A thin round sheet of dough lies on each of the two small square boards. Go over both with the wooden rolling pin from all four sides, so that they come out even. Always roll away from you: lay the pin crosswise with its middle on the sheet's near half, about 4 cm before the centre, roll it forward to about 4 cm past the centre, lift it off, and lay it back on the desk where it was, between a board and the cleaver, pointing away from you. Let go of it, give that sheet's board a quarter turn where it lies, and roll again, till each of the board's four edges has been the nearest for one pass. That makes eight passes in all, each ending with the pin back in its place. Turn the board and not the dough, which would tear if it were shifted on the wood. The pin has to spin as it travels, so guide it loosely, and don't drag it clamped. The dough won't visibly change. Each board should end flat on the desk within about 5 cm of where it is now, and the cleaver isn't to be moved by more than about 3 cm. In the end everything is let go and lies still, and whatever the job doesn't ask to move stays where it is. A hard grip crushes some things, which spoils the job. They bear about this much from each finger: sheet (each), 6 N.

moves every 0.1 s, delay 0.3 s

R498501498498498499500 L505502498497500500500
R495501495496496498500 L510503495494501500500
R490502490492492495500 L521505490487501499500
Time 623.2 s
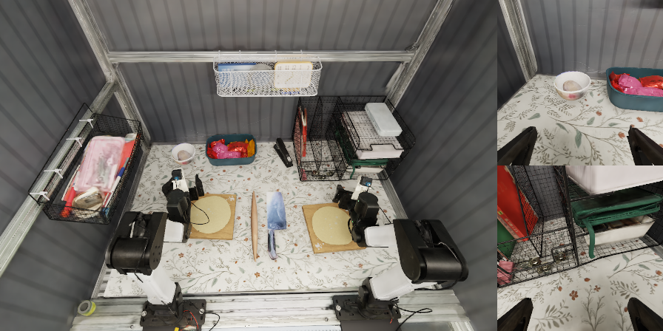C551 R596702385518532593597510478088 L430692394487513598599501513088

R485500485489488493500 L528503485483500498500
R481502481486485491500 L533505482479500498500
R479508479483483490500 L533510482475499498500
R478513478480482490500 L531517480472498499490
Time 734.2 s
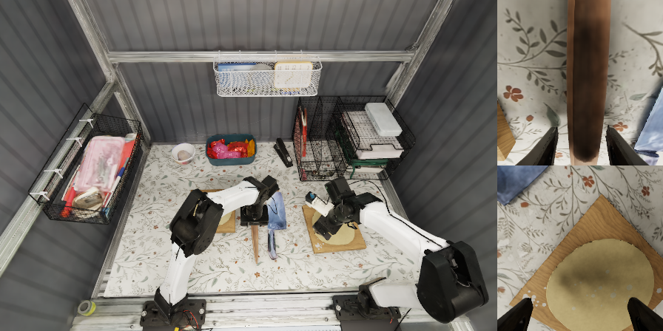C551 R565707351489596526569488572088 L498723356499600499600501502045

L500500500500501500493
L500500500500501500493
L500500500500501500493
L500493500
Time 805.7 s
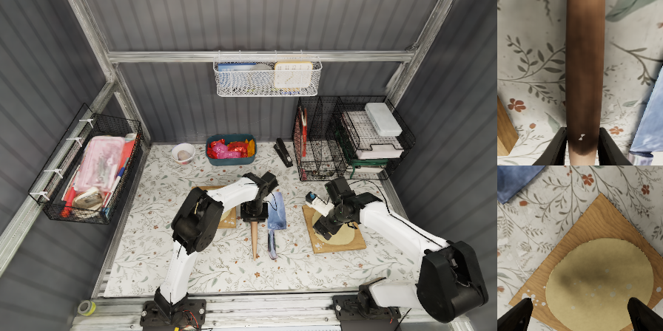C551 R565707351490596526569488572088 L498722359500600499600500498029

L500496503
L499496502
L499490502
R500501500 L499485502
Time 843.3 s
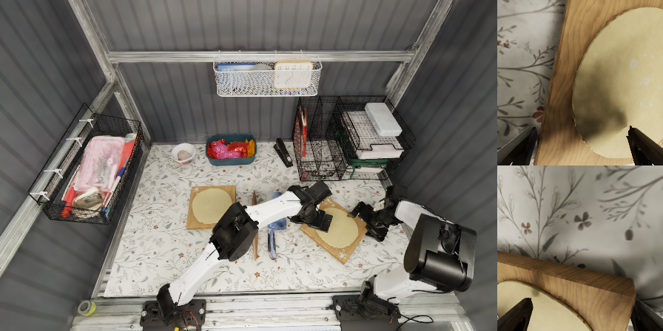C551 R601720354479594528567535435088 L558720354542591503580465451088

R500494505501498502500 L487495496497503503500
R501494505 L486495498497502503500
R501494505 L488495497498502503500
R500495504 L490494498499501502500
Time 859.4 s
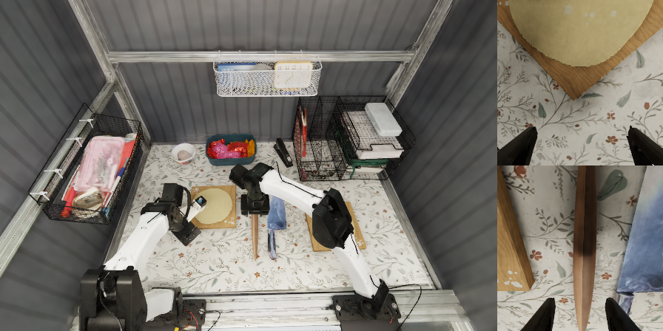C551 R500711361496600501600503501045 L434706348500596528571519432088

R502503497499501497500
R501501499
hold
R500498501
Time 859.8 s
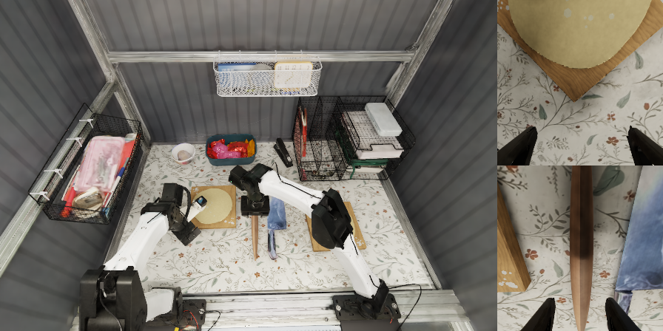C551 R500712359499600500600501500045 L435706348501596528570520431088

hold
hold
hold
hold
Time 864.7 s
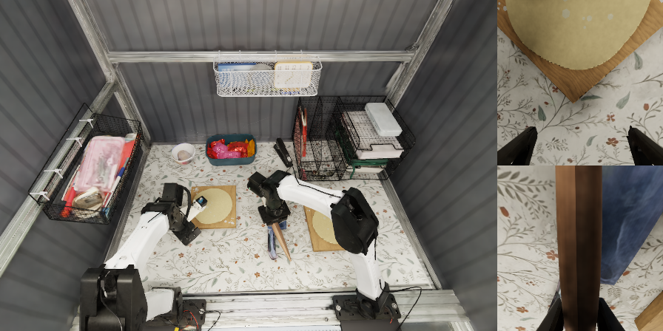C551 R521713353505600498594496534027 L435707348502596528570519431088

R539490503508468500490
R540490503507468500490
R539490504507468500490
R539490503507468500490
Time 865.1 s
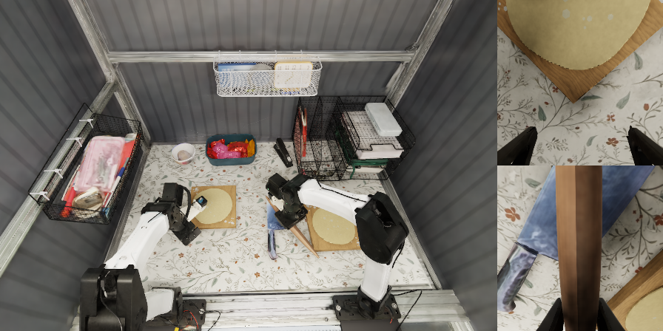C551 R535711351505600502581494559027 L435707349502596528570519431088

R540491502507467499490
R540491501507467499490
R540491501507467499490
R539493501507466498490
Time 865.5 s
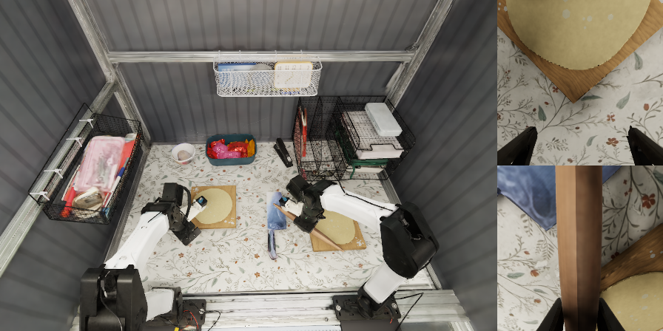C551 R550711349504600507561492579027 L435707349502596528570519431088

R537495501507467498490
R524496502505474499490
R520499503504477499490
R517501503504479500490
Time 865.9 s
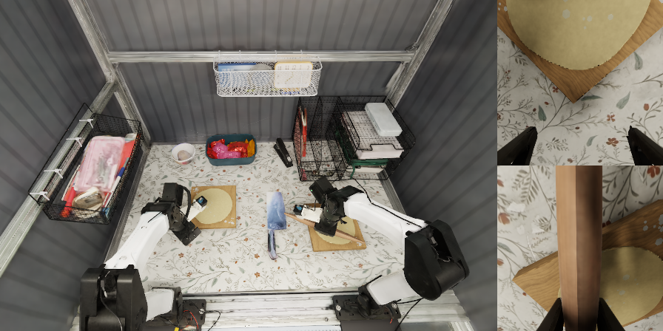C551 R565710347503599512536488593027 L435707349502596528570519431088

R518503501504481501490
R514501501504483501490
R507501503504486502490
R503501505503489502490
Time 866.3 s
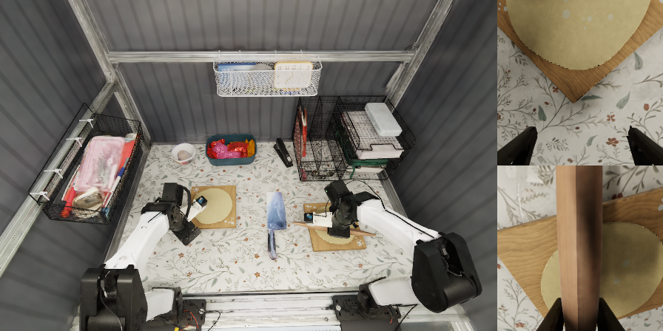C551 R574712346503599514516485598027 L435707349502596528570519431088

R502502504503491503490
R502501504503493503490
R502502503503494503490
R499499504503496503490
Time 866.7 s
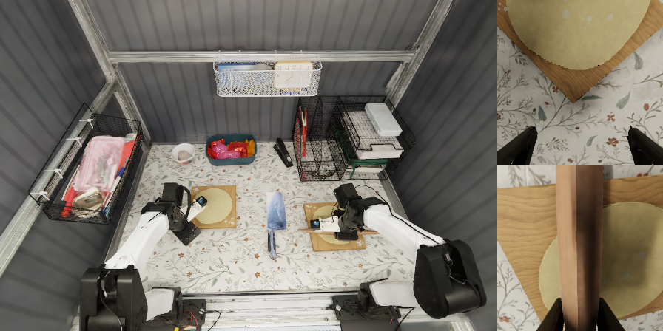C551 R578714345503599515503485599027 L435707349502596528570519431088

R497499505503497503490
R496500505503498503490
R496499505502499503490
R496498504502500503490
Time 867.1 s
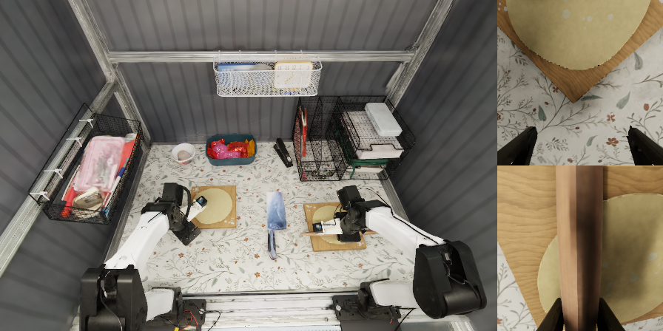C551 R580716345502599515498485599027 L435707349502596528570519431088

R496497504502500503490
R496497504501500503490
R497497503501500503490
R497497503501501503490
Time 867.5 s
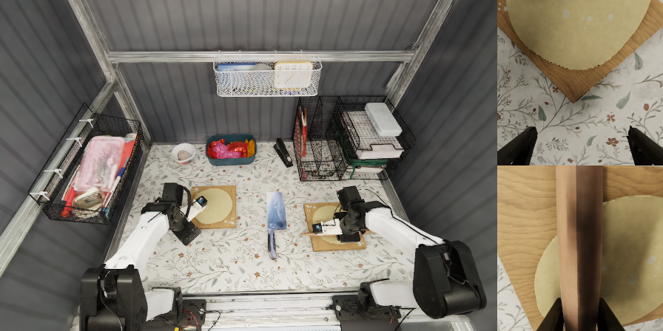C551 R580717345502599517496483599027 L435707349502596528570519431088

R497497503501501503490
R497496503
R498496503
R499497503
R500497503
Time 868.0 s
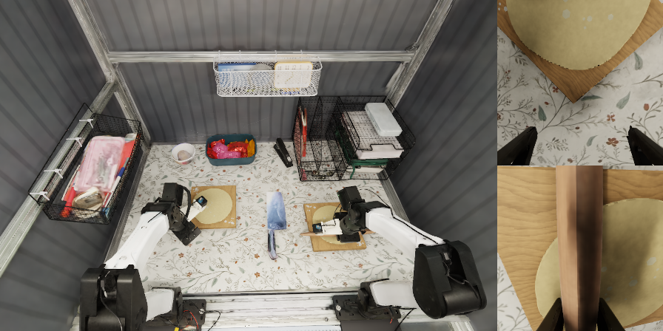C551 R579717345500599516497484599027 L435707349502596528570519431088

R500497503
R500497503501500500514
R500497503501500500508
R500497502
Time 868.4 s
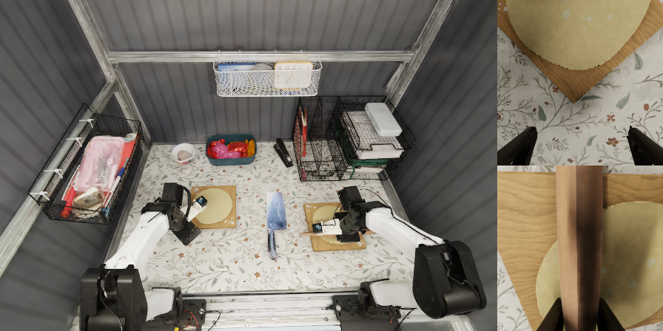C551 R579717345499599516497484599027 L435707349502596528570519431088

hold
hold
hold
hold
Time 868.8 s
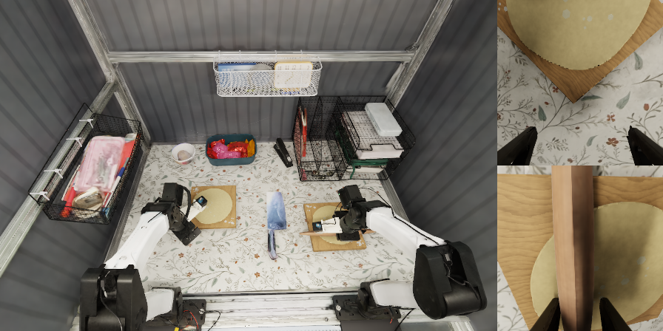C551 R579716346499598518497482598035 L435707349502596528570519431088

R500501505
R500500510
R500500522
R499502530
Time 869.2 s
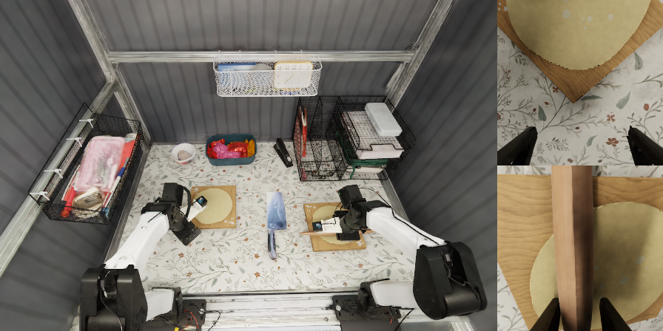C551 R579716347499598518497481598035 L435707349502596528570519431088

R499503523
R499503523
R499503520
R499504522
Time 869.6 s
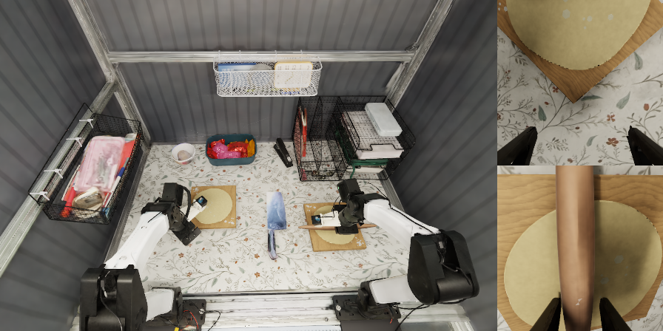C551 R579715353499598518498482598035 L435707349502596528570519431088

R499505516
R500505513
R500504511
R499505510
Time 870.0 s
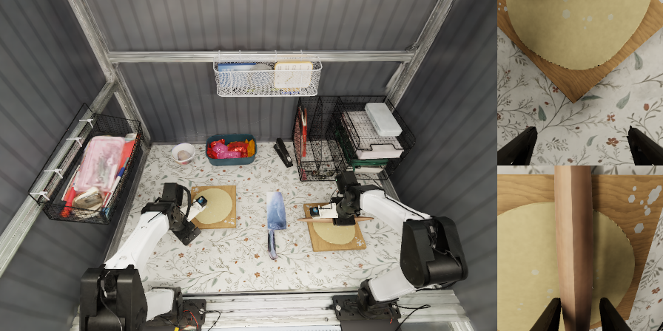C551 R579714360499598519499481598035 L435707349502596528570519431088

R499505509
R499506508
R499506506
R500506505
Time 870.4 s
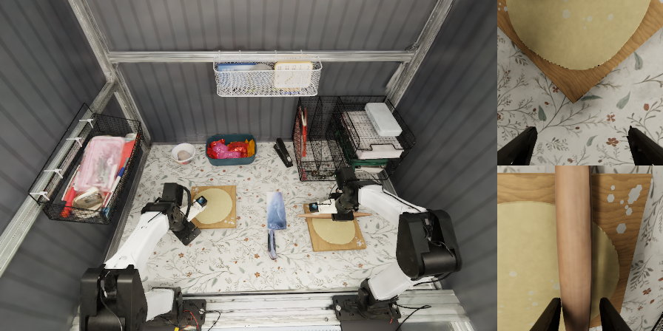C551 R579714364499598519499481598035 L435707349502596528570519431088

R500506506
R500506504
R499506502
R499506500
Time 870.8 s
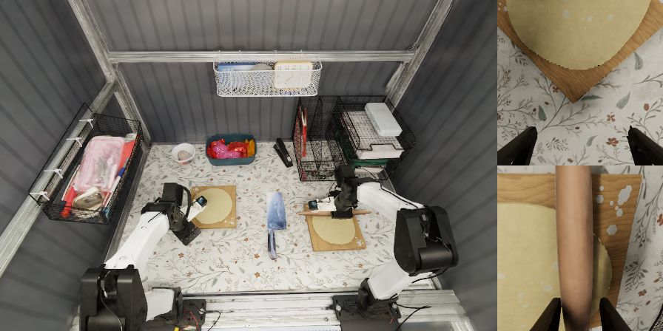C551 R579714367499598519498481598035 L435706349502596528570519431088

R499506500
R499506499
R499507499
R499506499
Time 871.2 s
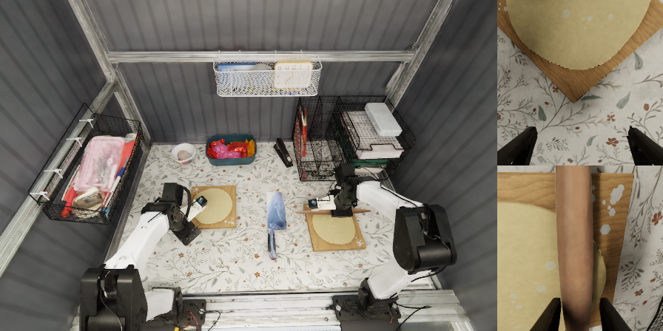C551 R579714368499598519499481598035 L435706349502596528570519431088

R499503499
hold
hold
hold
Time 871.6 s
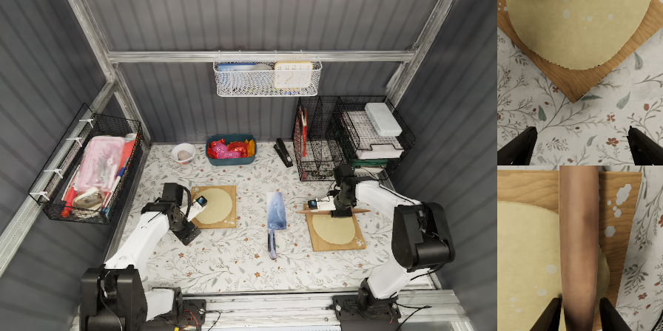C551 R579716368499598517498482598035 L435706349502596528570519431088

hold
hold
R500500500501500500484
R500500500501500500484
R500500500500500500492
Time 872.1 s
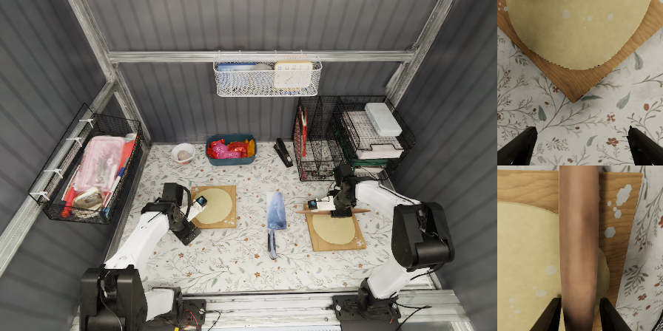C551 R579716368499598518497482598035 L435706349502596528570519431088

R500500499500500500492
R500500499500500500492
R500497499
R501494499
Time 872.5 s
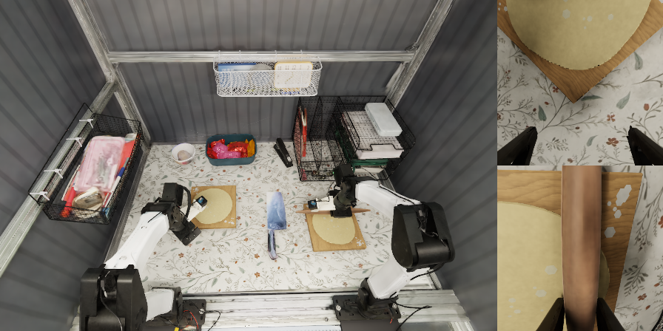C551 R579716368499598518497482598027 L435706349502596528570519431088

R496486499500503500490
R491478499500505500490
R480474499500513501490
R470474497499519501490
R465480494498525501490
R465487492497530501490
R467495492496533501490
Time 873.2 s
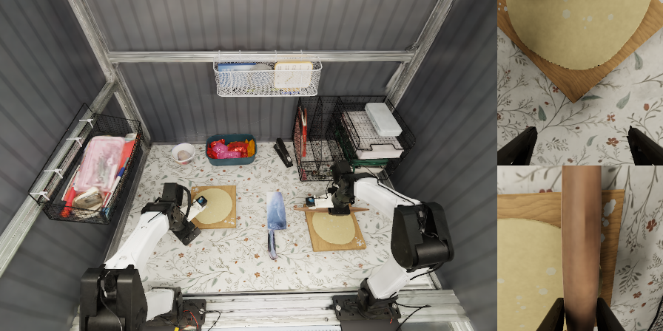C551 R574712368498599517502483599027 L435706349502596528570519431088

R468501492495534500490
R467502493496534500490
R467500495497535500490
R466498496497535500490
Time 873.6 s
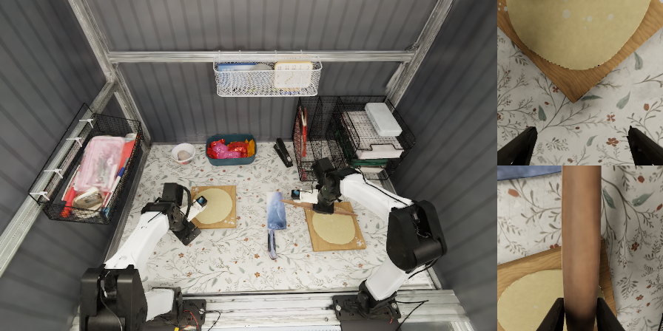C551 R560707367498599516523485596027 L435706349502596528570519431088

R466498497497535500490
R466499496497534500490
R466500494497534499490
R467500494497534499490
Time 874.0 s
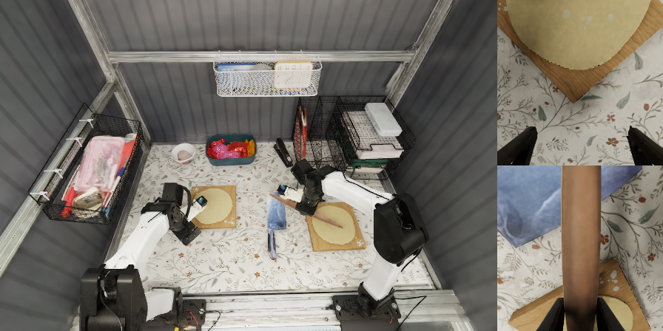C551 R547708365499599511549491587027 L435706349502596528570519431088

R466500494497534499490
R466500494497534499490
R466500494497533500490
R466500494496533500490
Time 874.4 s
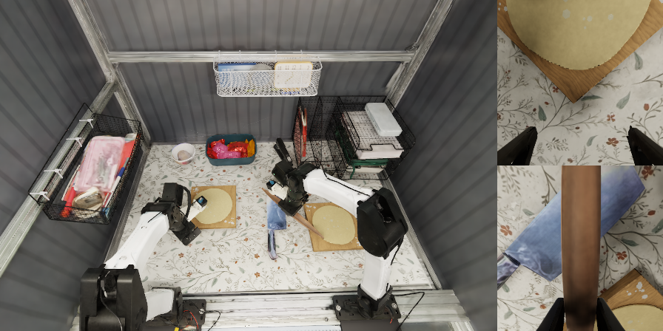C551 R533708363500600508572494570027 L435706349502596528570519431088

R466501493496533500490
R465505492496533500490
R464510491495532499490
R468516491495530499490
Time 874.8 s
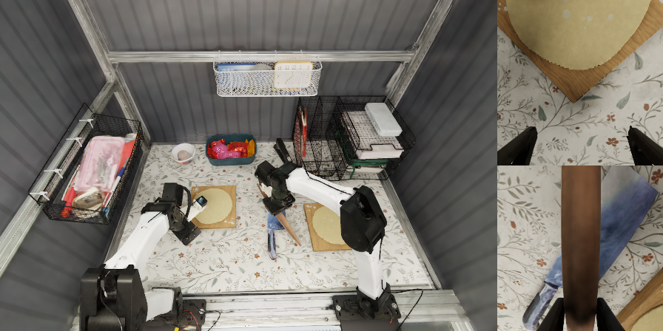C551 R520708363500600506588497547027 L435706349502596528570519431088

R474519493496527499490
R482519493497523498490
R489513496498517498490
R491512498499513498490
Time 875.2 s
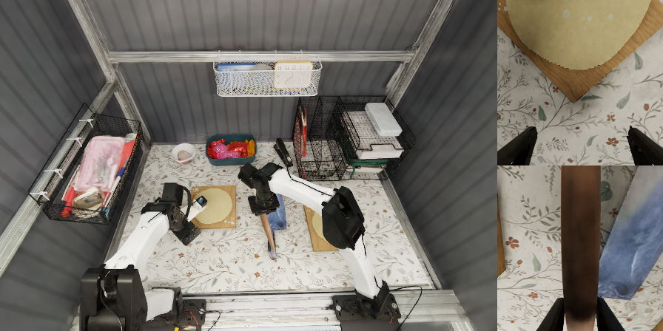C551 R507711361499600502598501522027 L435706349502596528570519431088

R494512499500510499490
R495513500500508498490
R495513500500506498490
R496514500500505498490
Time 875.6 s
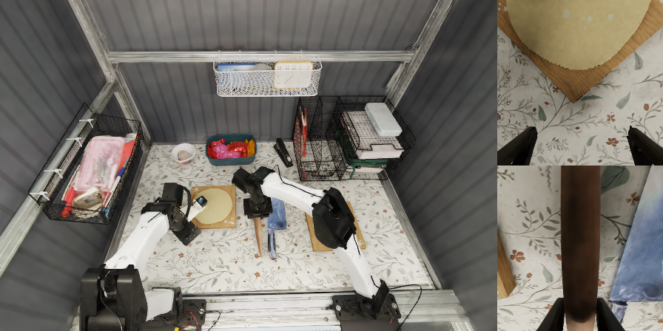C551 R503715359499600499600501506027 L435706349502596528570519431088

R496511500501504499490
R496510501502503499490
R498511501
R500513499
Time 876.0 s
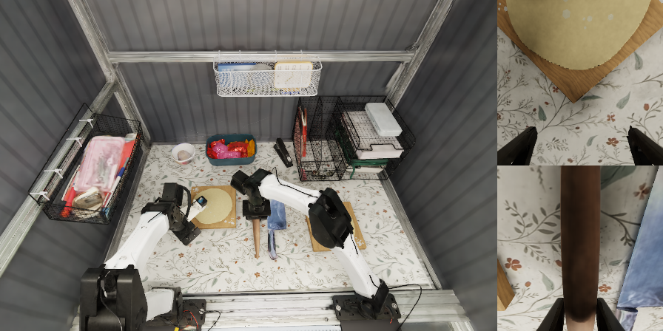C551 R502718359499600498600501501027 L435706349502596528570519431088

R502513498500501497490
R504512498500501497490
R504511498500501497490
R504510497499501496490
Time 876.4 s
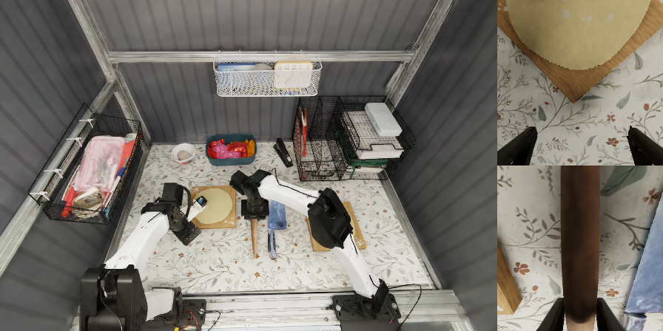C551 R500719360497600500600503500027 L435706349502596528570519431088

R504508498499501496490
R504508498500501497490
R503506498500501497490
R503503499
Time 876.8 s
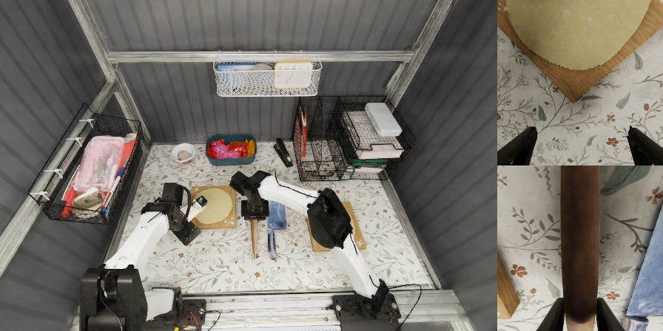C551 R500720360497600500600503500027 L435706349502596528570519431088

R502502500
R503502501
R503501501
R502500501
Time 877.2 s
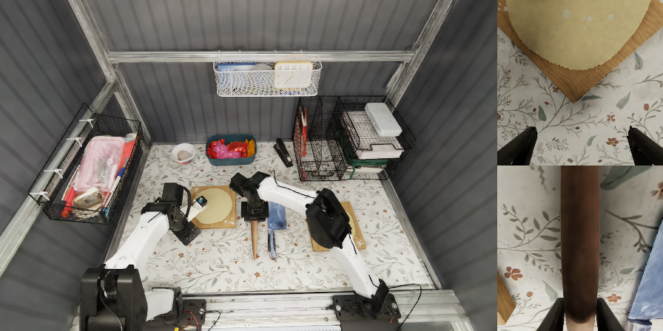C551 R500721359498600499600502500027 L435706349502596528570519431088

R502500500
R502500500500500499518
R502500500500500499518
R501500500500500499513
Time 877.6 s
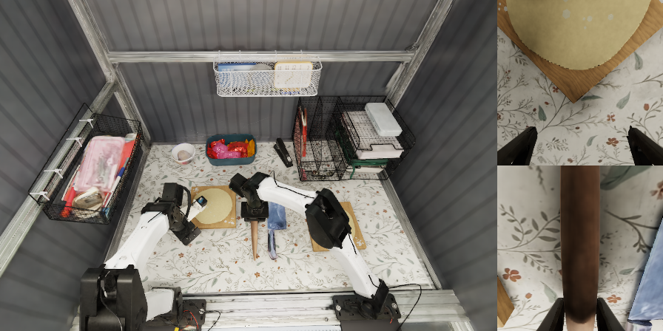C551 R500722359499600500600501499027 L435706349502596528570519431088

hold
hold
hold
R498493501
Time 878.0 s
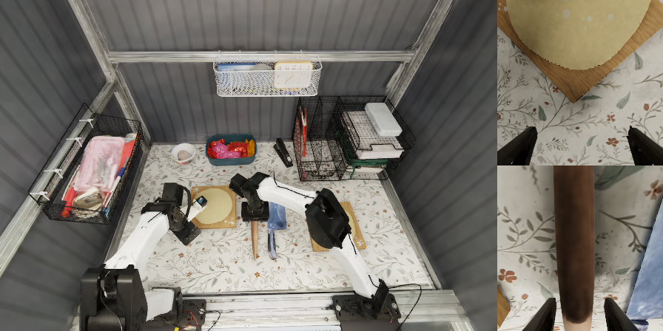C551 R501722359501600500600499499043 L435706349502596528570519431088

R498487501
R499474501 L502500500
R501464500500501502500 L504500500499500499500
R513460496501504503500 L519500504499501497500
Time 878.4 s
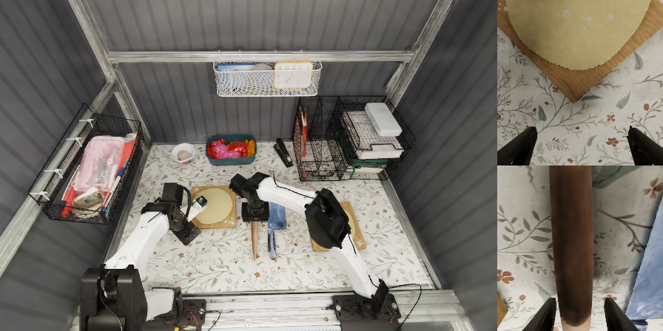C551 R501722359501600499600499499043 L435706349502596528570519431088

R525459493501508503500 L532500507498501495500
R525462492501508504500 L532500507499500494500
R526466495503509506500 L534499508499499493500
R528475496504511507500 L537499509499498492500
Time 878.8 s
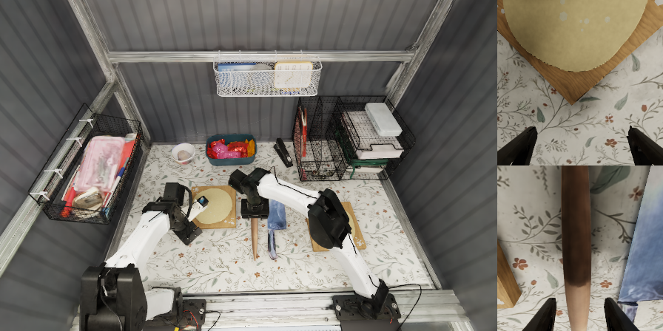C551 R502716359501600499600499498043 L437707349503596527569518430088

R532484494503512506500 L545498512499499491500
R520485499504509507500 L536498509500499491500
R517485502505509509505 L535498510500498491500
R519487501506510509505 L538498510499498490500
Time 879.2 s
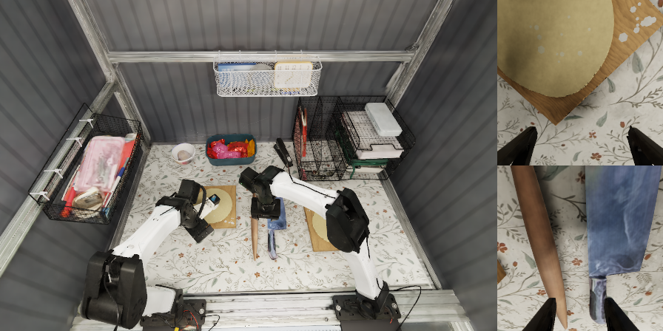C551 R512709355501600499599499490043 L448707351507597525567514427088

R526489497505512509500 L547498513499499490500
R518487500505510509500 L538498510500499491500
R516487501506509510508 L537497510500499491500
R518488500506509510508 L540497510499499491500
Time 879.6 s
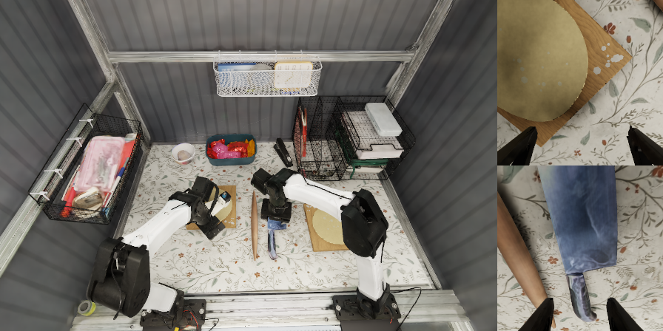C551 R520709353500600501598500481048 L459707353513596523567508426088

R525490496505511509505 L547497513499499490500
R518489499505509508500 L539498510499500491500
R516489500505509509508 L537498509499499491500
R518491499505509509508 L540498510499499490500
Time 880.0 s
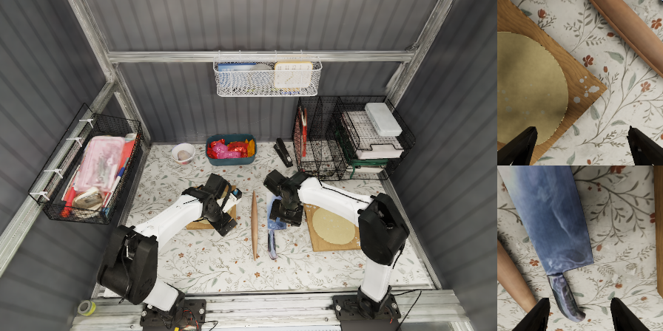C551 R528708351497600504596504471056 L470707356519596521566504425088

R526493496505511509500 L548498512499500489500
R519491498505509508500 L540498509499500491500
R518490499505509508508 L539498509499500491500
R519492498505509508508 L541497510498500491500
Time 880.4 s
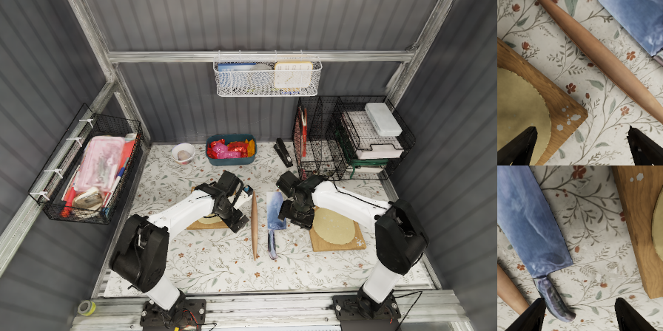C551 R536707349494600507592508462064 L482708358525595520565498424088

R527494495505510508505 L548498511498501490500
R520493496504508507500 L539499508498501491500
R518492498505508508508 L539499506498501491500
R519494497505508508508 L541498507498500490500
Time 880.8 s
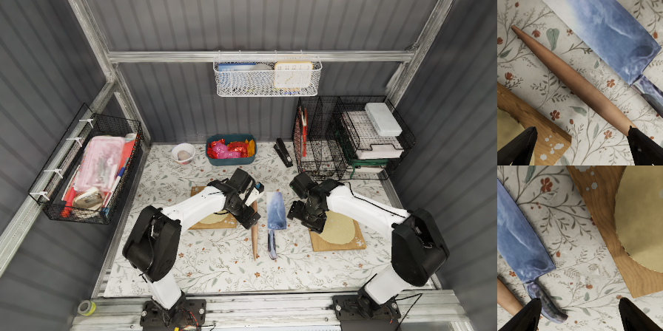C551 R544707348492599510588512453071 L493708361532593518563494423088

R526496494504510508500 L549498511498501490500
R519494496504508507500 L540499507498501491500
R518494496505507507508 L540499507498501491500
R520496495505507507508 L540498507498501491500
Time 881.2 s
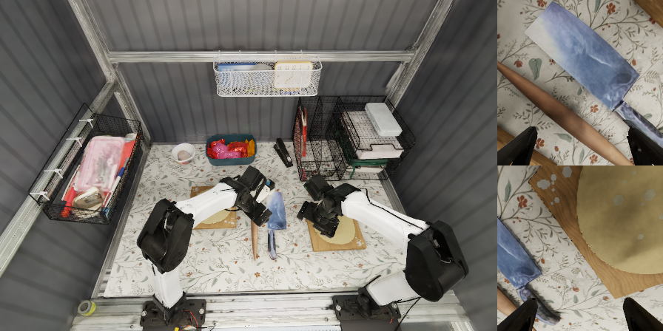C551 R553706346490599513582515445079 L505708363538591516562488422088

R527497493505509507500 L548498510498501490500
R519495496505506506500 L540499506498502491500
R517495497505505506500 L540500505497502491500
R520497495505505507500 L541499506497502491500
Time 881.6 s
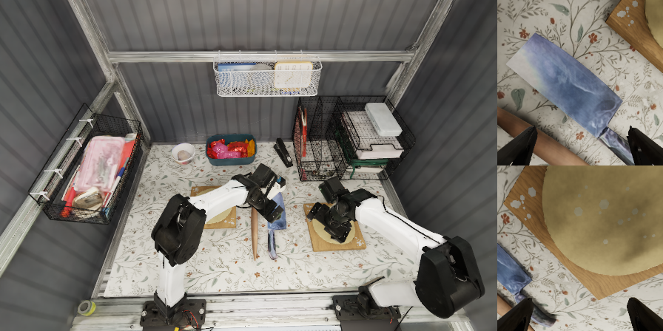C551 R561706344488598516575519437087 L516708366544589515559484421088

R527498493505507507500 L549499509497502490500
R519497495505505506500 L538501504497502492500
R516497495505503505500 L538502502497502492500
R518500494505504506500 L540502504496502492500
